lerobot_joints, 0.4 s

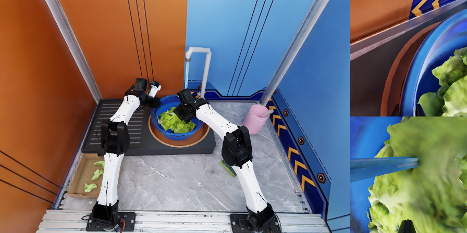R joints 32 138 129 -47 0 71, 513 14 123, 48 30 -82, -49 -69 -53, 0. L joints -9 143 135 -44 24 12, 606 144 130, 50 -48 -72, -53 -83 18, 16. Camera -121 31 860, 65 1 -76, 1 -100 0
{"right_j1.pos": 32.2, "right_j2.pos": 137.9, "right_j3.pos": 128.8, "right_j4.pos": -46.9, "right_j5.pos": -0.2, "right_j6.pos": 70.7, "right_grip.pos": 0, "left_j1.pos": -9.3, "left_j2.pos": 143.1, "left_j3.pos": 135.2, "left_j4.pos": -44.1, "left_j5.pos": 23.6, "left_j6.pos": 11.7, "left_grip.pos": 17}

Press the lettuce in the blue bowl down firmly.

{"right_j1.pos": 32.2, "right_j2.pos": 138.2, "right_j3.pos": 124.0, "right_j4.pos": -41.1, "right_j5.pos": 0.0, "right_j6.pos": 70.7, "right_grip.pos": 0, "left_j1.pos": -9.5, "left_j2.pos": 143.9, "left_j3.pos": 135.6, "left_j4.pos": -43.1, "left_j5.pos": 26.4, "left_j6.pos": 11.9, "left_grip.pos": 10}
